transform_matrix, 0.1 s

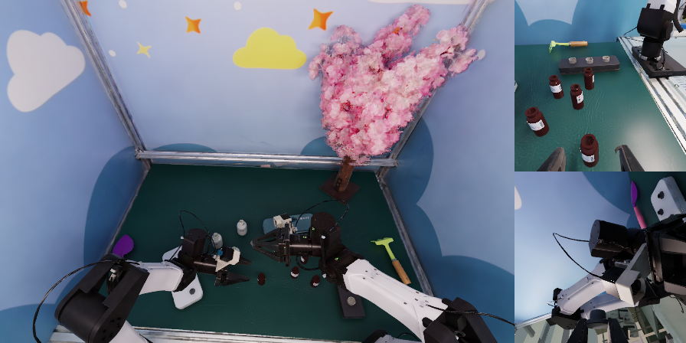R 240 -3 251, 9 99 -13, -31 -9 -95, 17. L 220 30 112, -9 -97 -22, -100 9 1, 45. Camera -56 -1 860, 68 0 -73, -1 -100 0
right matrix: 0.946 -0.310 0.093 0.240 -0.127 -0.091 0.988 -0.003 -0.297 -0.947 -0.125 0.251; gripper: 0.017
left matrix: -0.013 -0.996 -0.094 0.220 -0.218 0.094 -0.971 0.030 0.976 0.008 -0.218 0.112; gripper: 0.045

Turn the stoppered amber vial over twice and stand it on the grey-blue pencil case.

right matrix: 0.885 -0.452 0.110 0.252 -0.206 -0.168 0.964 0.004 -0.418 -0.876 -0.241 0.226; gripper: 0.000
left matrix: 0.008 -1.000 -0.021 0.221 -0.219 0.019 -0.975 0.034 0.976 0.013 -0.219 0.069; gripper: 0.046
